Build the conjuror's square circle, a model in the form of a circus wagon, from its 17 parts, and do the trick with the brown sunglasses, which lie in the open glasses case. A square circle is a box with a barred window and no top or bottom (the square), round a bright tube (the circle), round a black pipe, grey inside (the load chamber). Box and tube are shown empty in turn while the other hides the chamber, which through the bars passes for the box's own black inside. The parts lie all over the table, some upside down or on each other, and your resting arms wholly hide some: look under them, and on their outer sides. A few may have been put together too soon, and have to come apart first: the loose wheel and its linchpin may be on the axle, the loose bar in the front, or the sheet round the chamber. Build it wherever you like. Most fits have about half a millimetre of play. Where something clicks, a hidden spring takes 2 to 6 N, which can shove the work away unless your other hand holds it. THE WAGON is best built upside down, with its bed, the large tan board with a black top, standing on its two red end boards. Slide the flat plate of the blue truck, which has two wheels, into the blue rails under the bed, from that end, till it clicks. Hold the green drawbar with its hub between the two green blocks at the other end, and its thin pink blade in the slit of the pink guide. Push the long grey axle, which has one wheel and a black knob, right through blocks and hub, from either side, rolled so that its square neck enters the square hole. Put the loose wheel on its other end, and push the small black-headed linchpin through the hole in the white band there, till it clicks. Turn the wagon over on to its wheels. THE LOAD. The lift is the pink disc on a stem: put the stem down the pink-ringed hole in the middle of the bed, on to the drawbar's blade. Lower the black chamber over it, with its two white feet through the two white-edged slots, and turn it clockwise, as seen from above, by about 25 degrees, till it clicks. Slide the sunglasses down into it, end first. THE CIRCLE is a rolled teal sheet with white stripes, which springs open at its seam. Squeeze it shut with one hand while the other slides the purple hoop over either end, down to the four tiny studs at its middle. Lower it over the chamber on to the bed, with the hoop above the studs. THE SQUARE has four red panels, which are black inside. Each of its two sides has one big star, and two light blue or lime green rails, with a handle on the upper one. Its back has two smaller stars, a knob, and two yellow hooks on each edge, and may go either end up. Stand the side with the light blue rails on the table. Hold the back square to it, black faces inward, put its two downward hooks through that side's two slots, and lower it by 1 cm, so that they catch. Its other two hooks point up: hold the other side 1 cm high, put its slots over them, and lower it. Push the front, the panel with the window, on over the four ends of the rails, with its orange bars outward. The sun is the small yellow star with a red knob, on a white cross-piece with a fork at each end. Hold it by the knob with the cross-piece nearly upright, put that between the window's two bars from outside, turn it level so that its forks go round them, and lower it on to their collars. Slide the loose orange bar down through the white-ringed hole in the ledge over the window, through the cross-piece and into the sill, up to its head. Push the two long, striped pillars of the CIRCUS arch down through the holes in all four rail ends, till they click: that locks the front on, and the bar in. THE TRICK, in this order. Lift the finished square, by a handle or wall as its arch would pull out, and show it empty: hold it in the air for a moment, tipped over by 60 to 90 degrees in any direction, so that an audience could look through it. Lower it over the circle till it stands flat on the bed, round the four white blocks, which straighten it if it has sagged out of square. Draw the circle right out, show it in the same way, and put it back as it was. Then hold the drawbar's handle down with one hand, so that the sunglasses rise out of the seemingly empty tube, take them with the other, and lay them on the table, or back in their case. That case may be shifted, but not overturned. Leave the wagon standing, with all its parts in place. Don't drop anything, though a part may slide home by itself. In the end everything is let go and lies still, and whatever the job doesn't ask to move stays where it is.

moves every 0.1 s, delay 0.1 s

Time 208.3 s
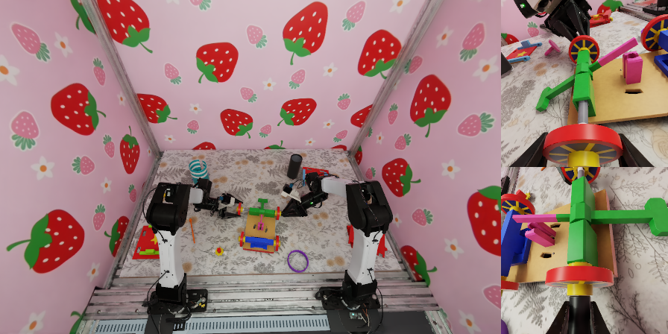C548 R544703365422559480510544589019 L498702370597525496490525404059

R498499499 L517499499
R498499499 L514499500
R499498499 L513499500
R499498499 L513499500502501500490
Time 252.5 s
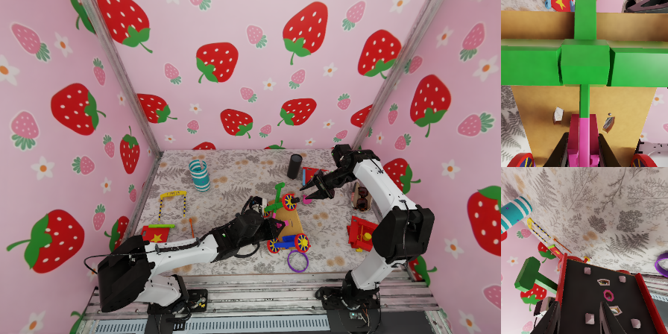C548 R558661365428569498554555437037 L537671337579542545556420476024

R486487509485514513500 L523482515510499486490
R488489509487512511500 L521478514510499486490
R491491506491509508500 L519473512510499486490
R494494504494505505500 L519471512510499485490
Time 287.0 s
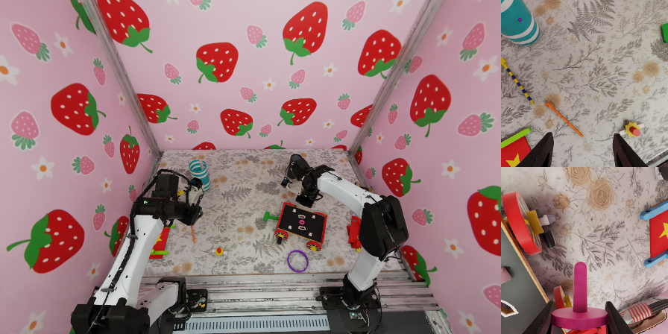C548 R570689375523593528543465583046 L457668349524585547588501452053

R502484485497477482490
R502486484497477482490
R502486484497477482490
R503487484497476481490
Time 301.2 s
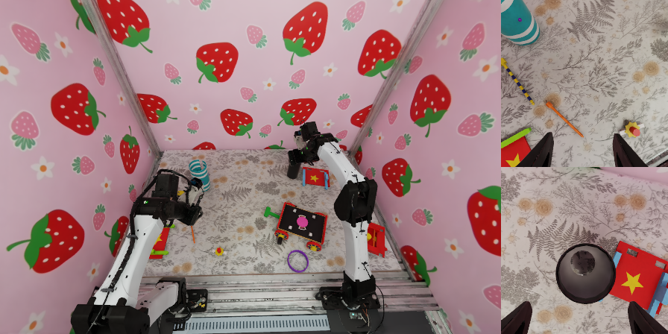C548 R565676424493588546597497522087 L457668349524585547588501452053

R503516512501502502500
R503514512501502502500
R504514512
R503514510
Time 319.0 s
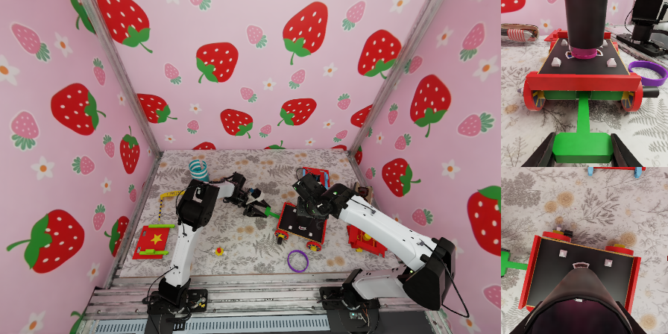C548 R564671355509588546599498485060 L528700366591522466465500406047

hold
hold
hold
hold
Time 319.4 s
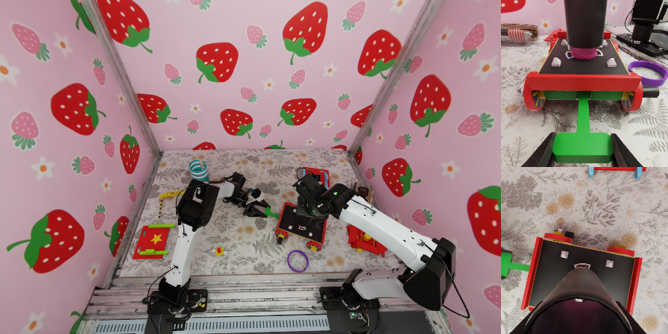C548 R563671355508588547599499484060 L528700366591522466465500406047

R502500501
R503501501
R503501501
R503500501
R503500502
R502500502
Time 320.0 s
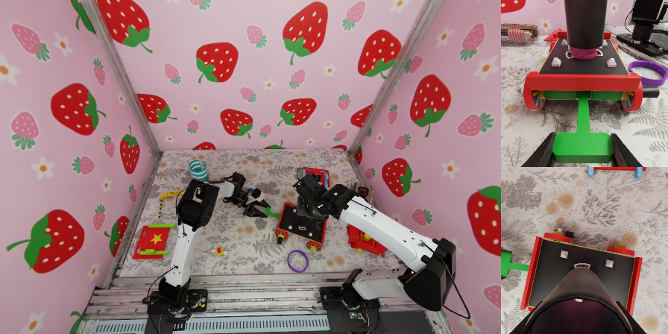C548 R564671355508588547599499484060 L528700366591522466465500406047

R502500501
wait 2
R501503500
R501505500
R501507500
R501507501
R500507501
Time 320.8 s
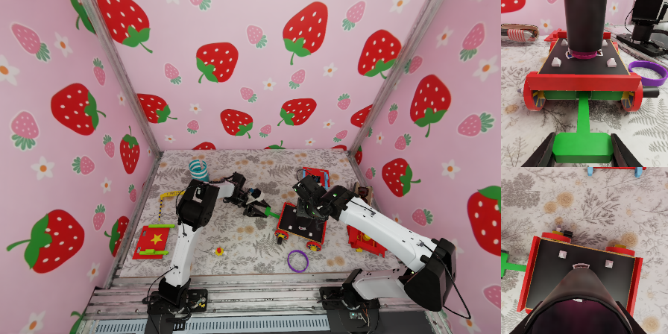C548 R564673355509588547599499484060 L528700366591522466465500406047

R500507501
R500508501
R500509500
R500506501
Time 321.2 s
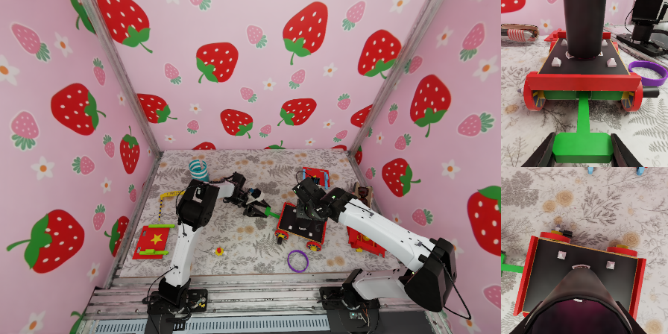C548 R564675355509588547599499484060 L528700366591522466465500406047

R500502501
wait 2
R500503498498500499490
R501506496497500499490 L500500500
R501506497497500499490
R500506497497500499490
R500506497497500499490
R500506497497500499490
R500506496497501499490
R499506496497503499490
R499506496497504499490
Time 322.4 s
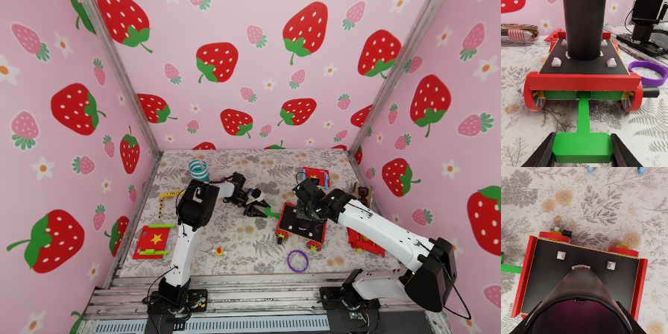C548 R564676355509588547599499484060 L528700366591522466465500406047

R500506497497506499490
R500506497497506499490
R500506497497507499490
R500506496497508499490
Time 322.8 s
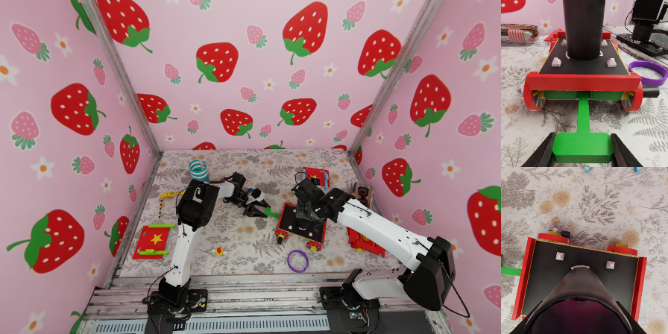C548 R564676355510588547598499480060 L528700366591522466465500406047

R500506496497508499490
R500506496497508499490
R500506496497508499490
R500506496497508499490
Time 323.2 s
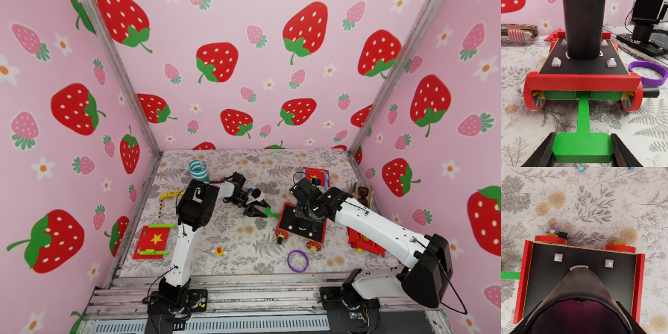C548 R564676355513588546597499475060 L528700366591522466465500406047

R500506496497508499490
R500506496497508499490
R499506497497508499490
R499503498498506500490
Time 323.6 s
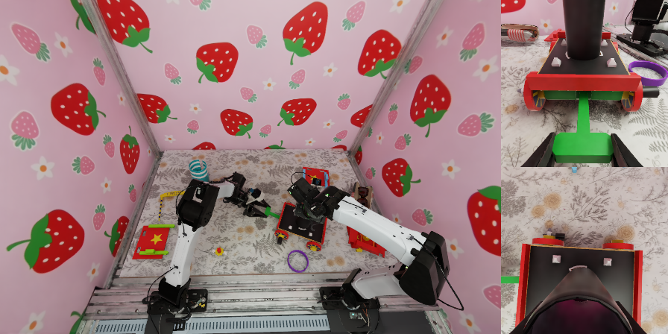C548 R564676355516588546595499469060 L528700366591522466465500406047

R499500500500505500490
R499500499500503500490
R499500500500503500490
hold
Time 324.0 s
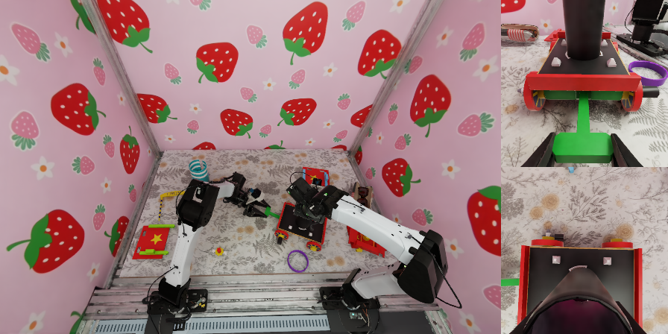C548 R564676355516588545594499467060 L528700366591522466465500406047

hold
R500500499499502500490
R501501499500501500490
R500501499500503500490 L499500500
R499501499499505500490 L499500500
R500502498499508500490
R500502499499509500490 L500500500
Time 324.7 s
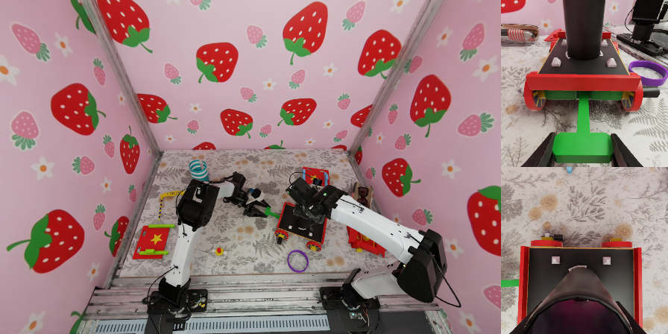C548 R564676355518588545594499465060 L528700366591522466465500406047

R500502498499510500490
R500502499499510501490
R500502499499510501490
R500503498499510501490
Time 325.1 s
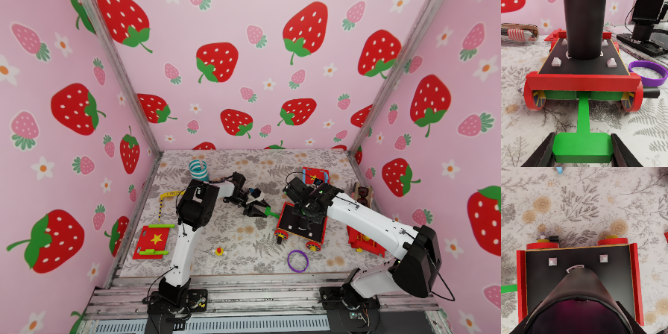C548 R565676355522588543590498457060 L528700367591522466465500406047

R499503499499510501490
R499503499500510501490
R499502499500510501490
R499502499499510500490
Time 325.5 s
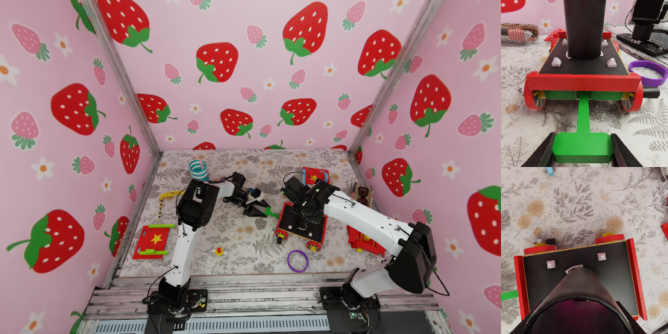C548 R565676355525588541586499449060 L528700367591522466465500406047

R499503499499510500490
R499503499499511500490
R500503498499507500490
R501503498499506501490
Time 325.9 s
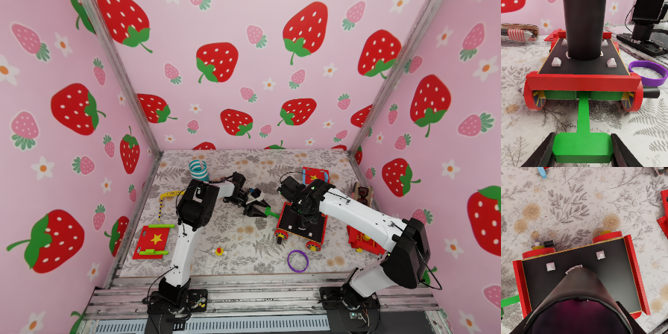C548 R564676355529588539583498444060 L528700367591522466465500406047

R501502498500505501490 L500499499
R501501499500504501490 L501499499
R501501499500504501490
R501501499500505501490
R500501499500504501490
R501501499500504501490
R501501499500505501490
R501501499500505501490
R500501499500504501490
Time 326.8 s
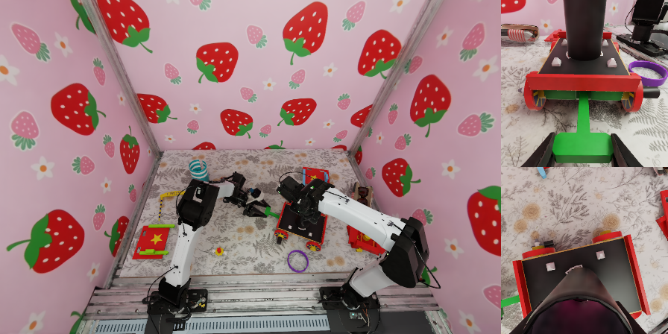C548 R564676355529588539582498443060 L528701367591522466465500406047

R501501499500504501490
R500501499500503501490
R500501499500503501490
hold
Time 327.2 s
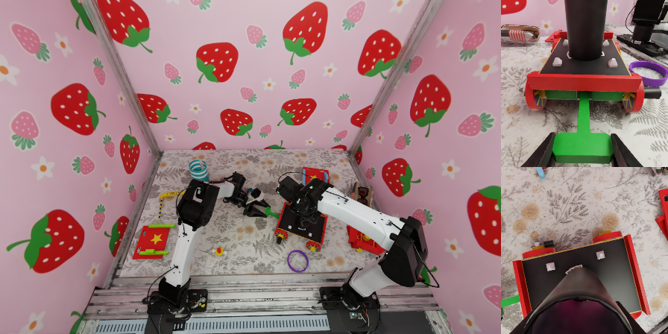C548 R564676355530588538582498442060 L528701367592521466465500406047

hold
hold
hold
R500501500500502501530 L499499499500500500530
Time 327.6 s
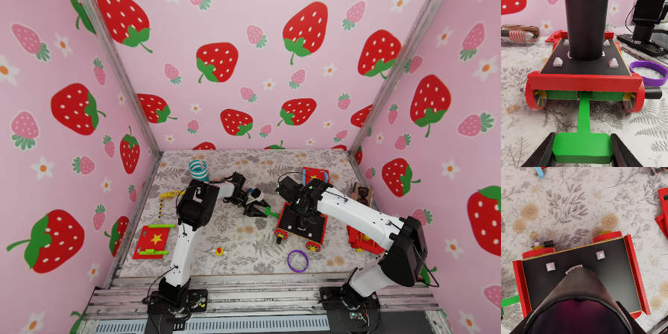C548 R564676355530588538581498442060 L528701367592521466465500406047

R500501500500501501530 L499499499500500500530
R500500501500498500526 L499500499499500500518
R500498500499493498500 L501497502
R499497500499491498500 L501496503
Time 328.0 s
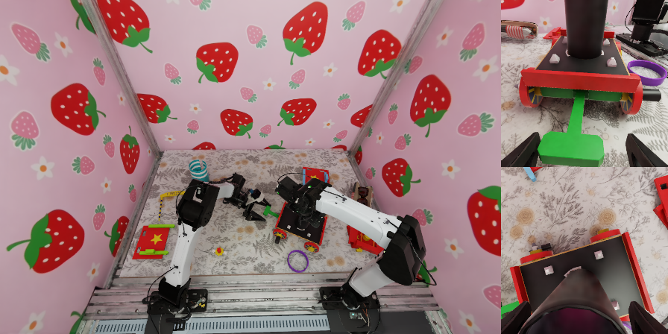C548 R564677355531588537576501435088 L527702366591522466465498406076

R499497500499491498500 L501496503
R500497500499492498500 L501496503
R499493498498492497500 L497495505502500498500
R498490496498492496500 L494495507502500498500
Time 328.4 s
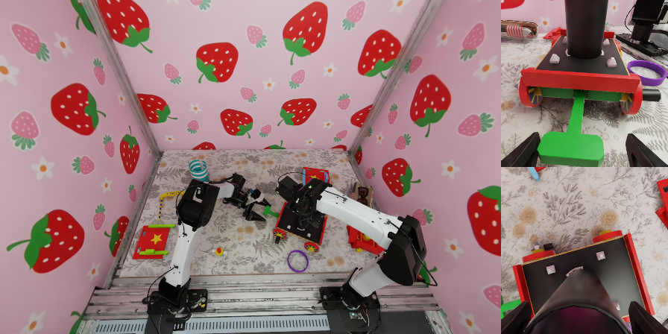C548 R564676355530588538578501437088 L527701366591522466465497406076

R495482491498494497500 L484493510
R492474489499495498500 L477494511
R491472488500496498500 L472498510
R495481490499498498500 L478507503496500500500
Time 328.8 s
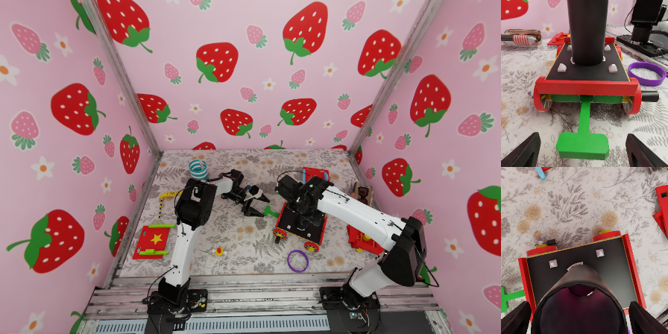C548 R562672354529588538581500441088 L524696370592522467465504406076

R499485490499499497500 L487514495494501501500
R499486491 L494515493494501501500
R497485492 L497513495495501500500
R497487493 L498513497496500500500
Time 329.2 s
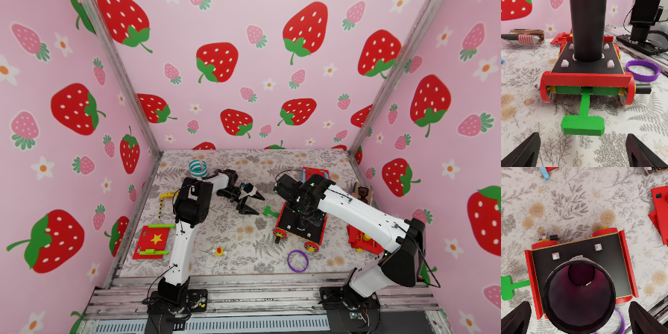C548 R561667351528588538581499442088 L520696370592522467466503406076

R498489494 L499513498496500500500
R498491494 L499511499497500500500
R497490495 L499506499
R496491496
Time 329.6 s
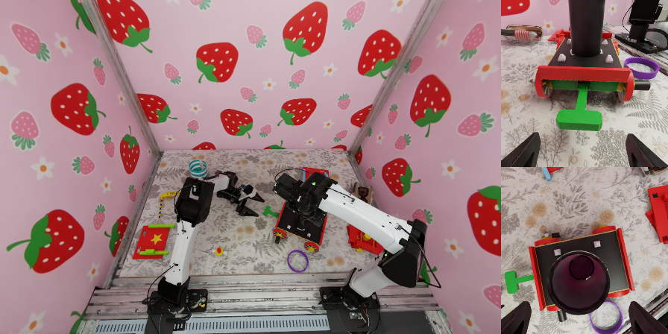C548 R560664349528588539581500442088 L520699370591522466465500406076

R497494497 L500498501
R498497498499499497500 L500497501
R499499499499499497500 L500497501
L500498501
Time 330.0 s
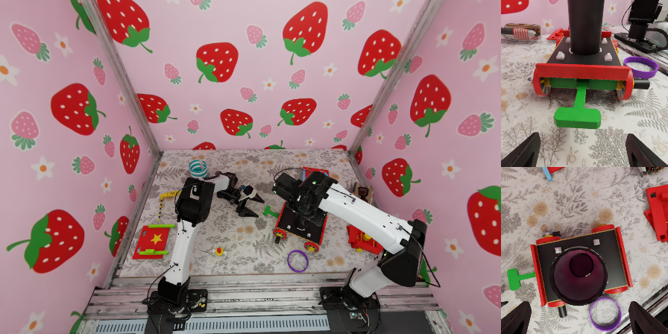C548 R560662348528588538581500442088 L520699369591522466465500406076

L501498501
R498499500
hold
hold
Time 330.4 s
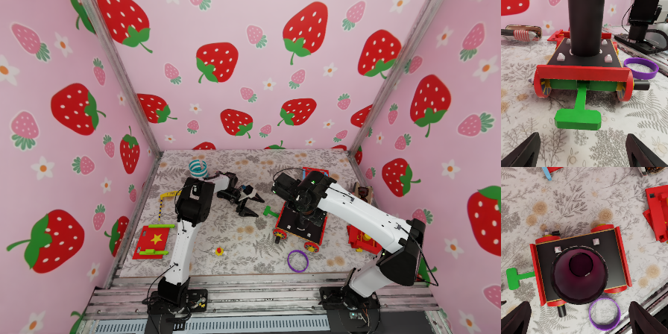C548 R559662348529588538581498442088 L520699370591521466465500406076

hold
hold
hold
hold
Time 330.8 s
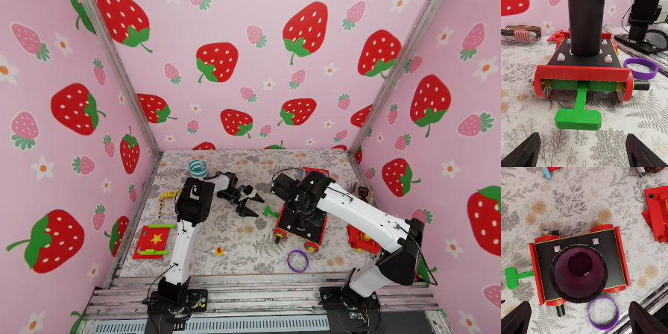C548 R559662348529588538582497442088 L520699370592521466465500406076

hold
R501485501505500503500 L492496498499495503500
R501470501509500506500 L484493495498490505500
R502461501511500508500 L481489493498488507500
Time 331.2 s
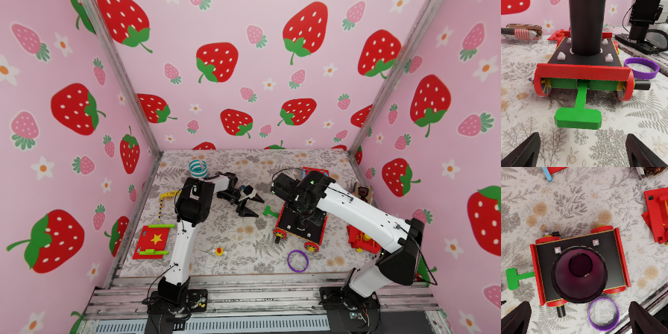C548 R559659349528587540582500443088 L518700367592521467467495406076

R516461504509500507490 L479481500501486508500
R530467508506500505490 L479481506504485509500
R537473511503499502494 L479487503502485511500
R541482515499497499494 L478491502501485512500
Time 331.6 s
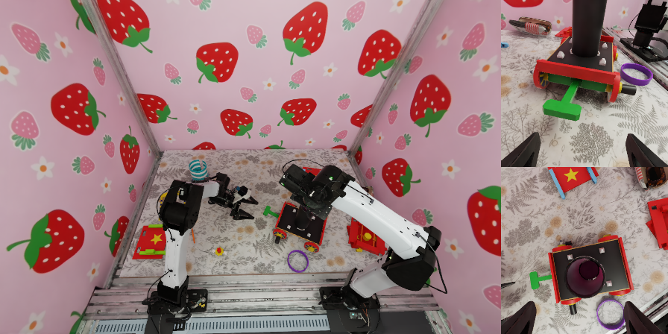C548 R565649351524585547580510441079 L512694365594526479481491402076

R540488515496494498494 L477492502500484513500
R538494515494493498500 L477493501500484513500
R535496515493492499491 L476492500500483513500
R533497516493491500491 L476492500500483513500
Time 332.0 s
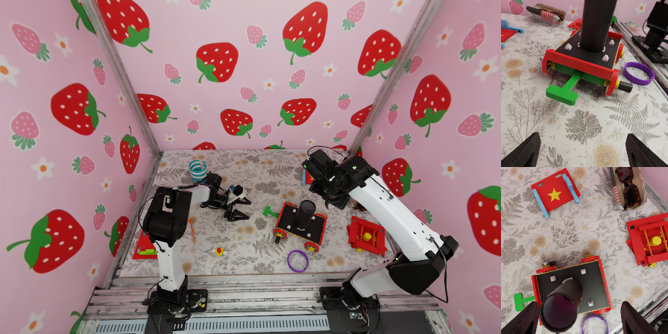C548 R580646356529586542580502440070 L505690363593535491495486401076

R532497516493491500495 L475493499500483512500
R531498518493490500491 L475493500499483512500
R531499520493490500491 L474494499499483513500
R530501521493490499495 L474494499499483513500
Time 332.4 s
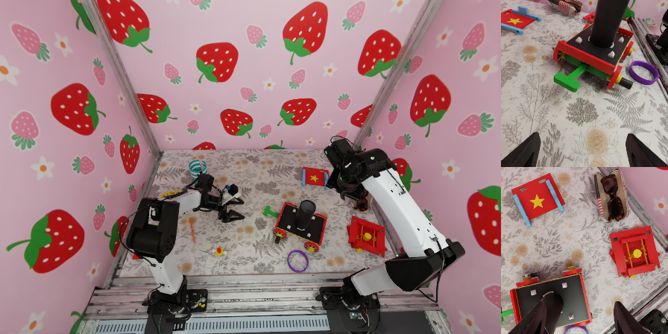C548 R592645360531588536581496441059 L500687361591542501509484402076

R531502522493490499500 L473495497498483513500
R531501522494490500500 L472496495497482513500
R531501522494490500500 L472497495496482513500
R531506522494491500500 L471497494496482514500
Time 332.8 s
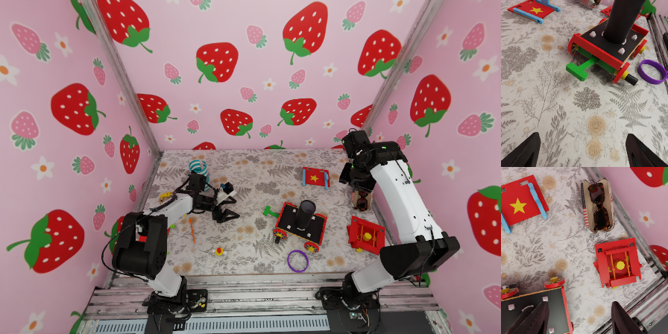C548 R607646366534590528582486444057 L492682359585551515526484405076

R531511523494491500500 L471497494496482514500
R530514522494491500500 L471498493496482513500
R528520522496492501500 L470499492496482513500
R525525522497492502500 L469500492495482514500
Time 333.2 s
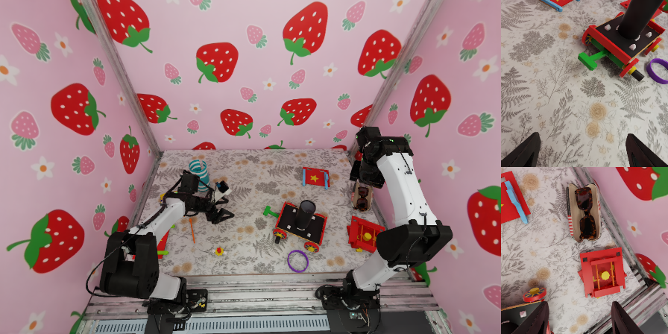C548 R618650370536591520583479449057 L486678358577559525541485410076

R523529521498493502500 L469500493495482514500
R519538519497494503500 L469499493495482514500
R516543519497494503500 L469497493496481513500
R514543518498495503500 L469494494497482513500
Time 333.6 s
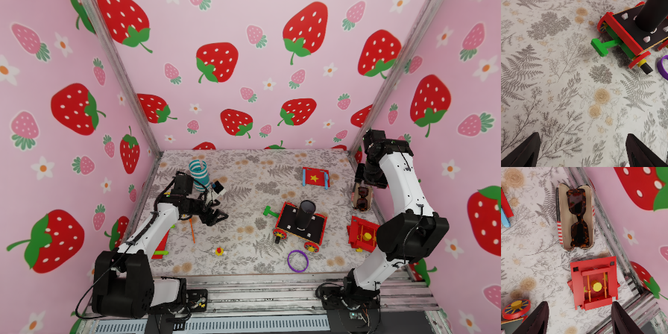C548 R625658373536592516584475452057 L480677355568567531553484417076

R515543518499495503500 L468491496498481513500
R515544518500496504500 L467490497498481514500
R515544518500496504500 L467489498499482514500
R515544518500496504500 L467489497499482514500
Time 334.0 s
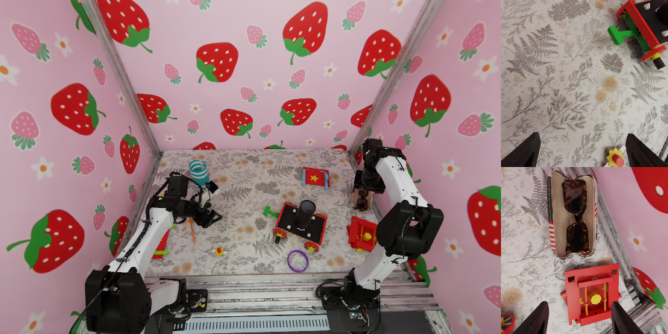C548 R630672375535593511585473456057 L473674352556574537566486426076

R514544518500496504500 L467489496499481514500
R514542516500497503500 L468490496499482513500
R510532513502497503500 L473491498500485511500
R508527511502497503500 L475492499501487510500
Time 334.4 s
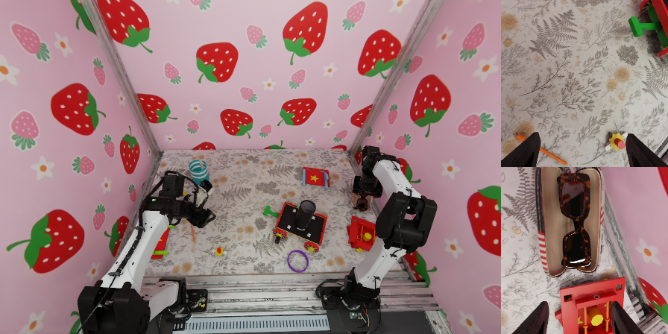C548 R635686379535594506586471458057 L466671350543581541578490438076

R507523510502498503500 L477493500501488509500
R507524510501498504500 L478492500502489509500
R506525507500498504500 L480491501503490509500
R505522505500498504500 L482491502503491508500
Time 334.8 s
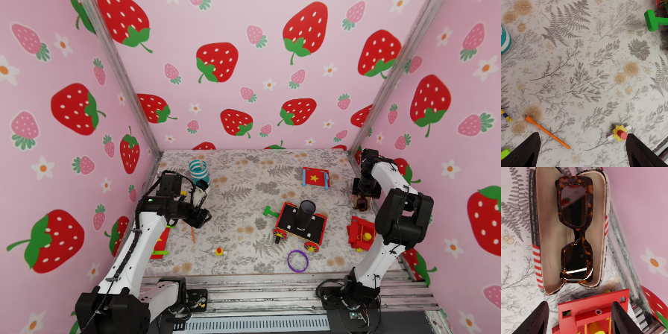C548 R637690381535593507586471459057 L463671349537584541582492443076

R504518504501498504500 L483491502503492507500
R503516504501498504500 L484492503503492507500
R503517503501498504500 L485492503504493507500
R502518503501498504500 L485492503504493507500
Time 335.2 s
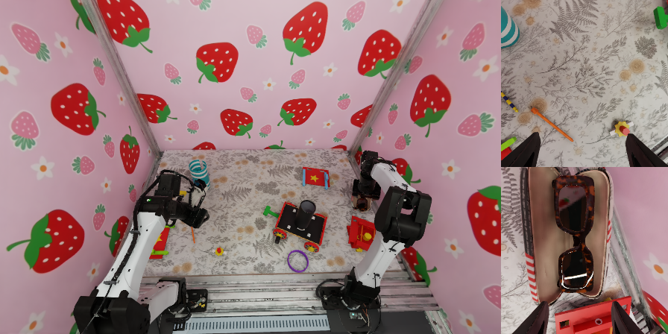C548 R639693381535593506587470460057 L461670348532585541585494447076

R502518502500499504500 L486491503504493506500
R501515502501499504500 L487491504505494506500
R500512502501499504500 L488492504505495505500
R500509502502499504500 L489493504505496505500
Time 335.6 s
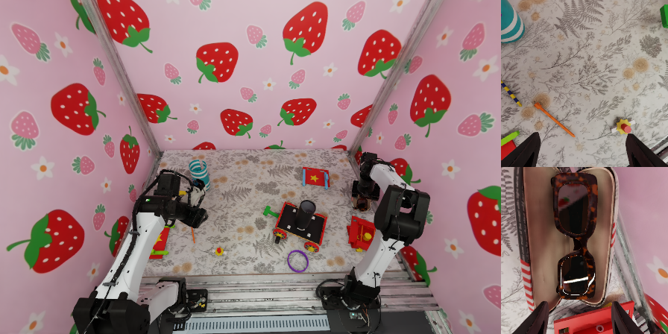C548 R639696382535594505587470460057 L460669348530586542586495449076

R500508501501499504500 L490494505505496505500
R500508501501499504500 L490493505505496505500
R500508500501499504500 L491493505505496505500
R499508500501499504500 L492494505505497504500
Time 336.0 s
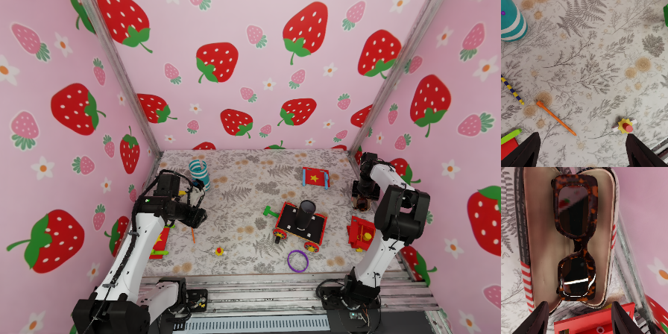C548 R640696382534594506587471460057 L459669347528586542587497450076

R498506500 L495495505504498503500
R498503502 L497497505503499501500
R499501501 L499498504
L500499503
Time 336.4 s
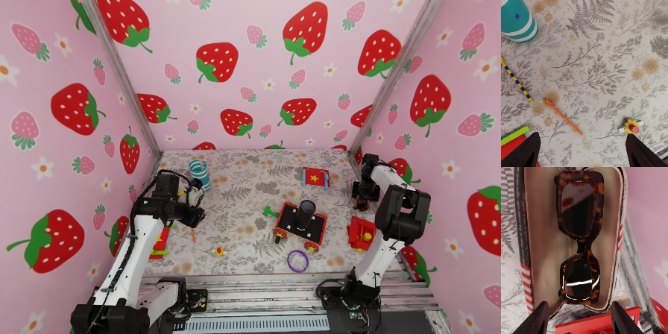C548 R639698382531595507588474461057 L457668348524586546588501452076

hold
hold
hold
hold
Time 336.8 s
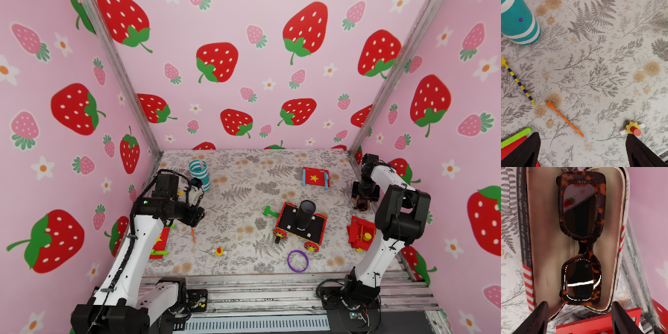C548 R639698382531595507588474461057 L457668349524585547588501453076

hold
R502507500501500500500
R503512501503499501500
R504515502504499502500
R504512505505499502500
R503505509505499501500
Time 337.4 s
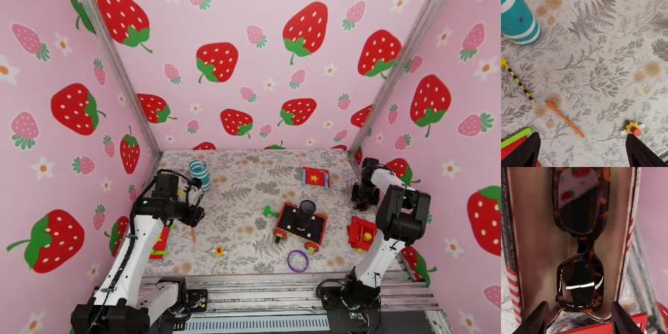C548 R640703380530595507589475461057 L457668349524585547588501453076

R502504509504499501500
R502505508503499500500
R502508505
R502510504
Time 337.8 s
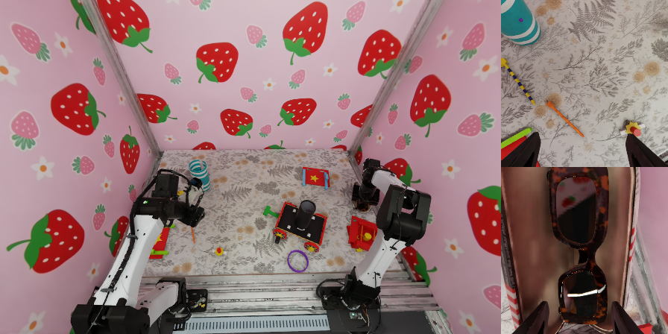C548 R641704382529595510589477460056 L457668349524585547588501453076

R503511503
R503510503
R502508502
R501507501
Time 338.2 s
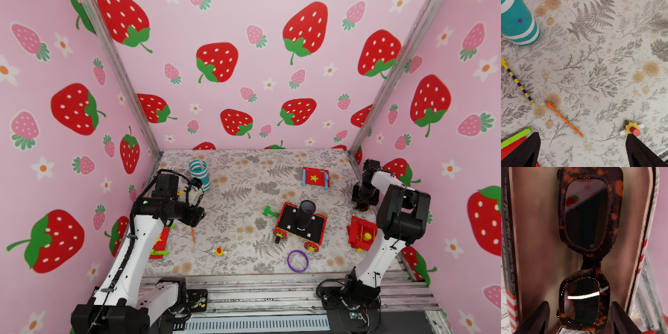C548 R642705383529595511589477460055 L457668349524585547588501452076

R501507501
R501507501
R501507500
R500506500
R500506499
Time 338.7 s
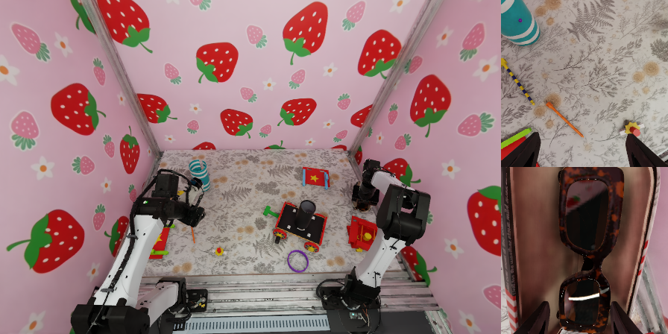C548 R642705383530595512589477460055 L457668349524585547588501452076

R499506499
R499505498
R499505498
R499505498
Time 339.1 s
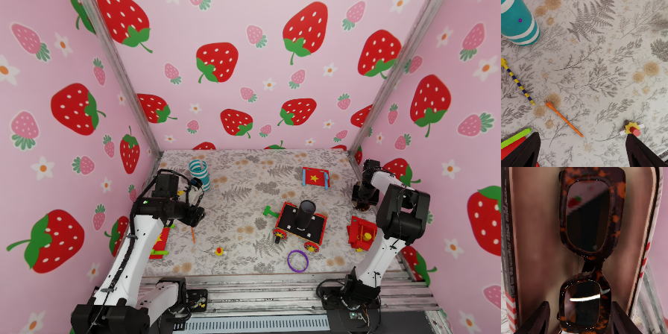C548 R642706384530595512589477460055 L457668349524585547588501452076

R499505498
R499504498
R499504498
R499504498
R499504498
R499504498
R499504498498500501495
R499504498498500501495
R499503497499500501490
R498497499500500500490
R499496499500500500490
